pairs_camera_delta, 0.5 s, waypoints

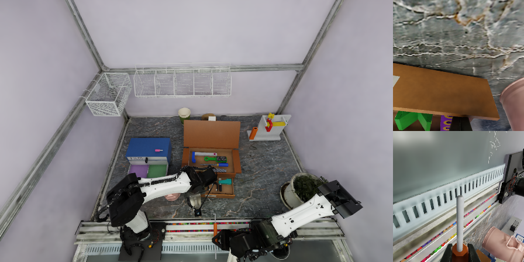R 83 465 679, -69 42 59, -72 -47 -52, 14. L -17 305 821, -4 44 90, -98 16 -12, 0. Camera 888, -1 -63 -77

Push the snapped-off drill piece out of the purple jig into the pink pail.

R: position x=+0 y=+0 z=+0 grip=-14 | L: position x=-1 y=+7 z=-9 rotation rx=-0.2 ry=+0.8 rz=+0.1
